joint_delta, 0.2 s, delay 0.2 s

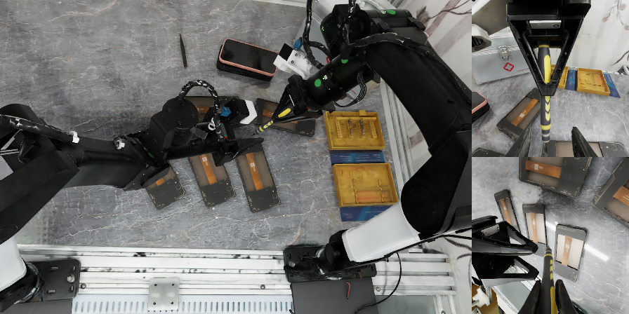R joints 6 97 81 -79 -32 -10, 275 -184 158, -14 51 -85, 22 -82 -53, 14. L joints -51 111 48 52 23 5, 259 -133 128, 24 -95 -20, -97 -24 -1, 41. Camera -8 10 707, 34 -17 -93, -6 -99 15

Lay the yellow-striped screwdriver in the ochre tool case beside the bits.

R500501503499501499486 L490548550491476494501
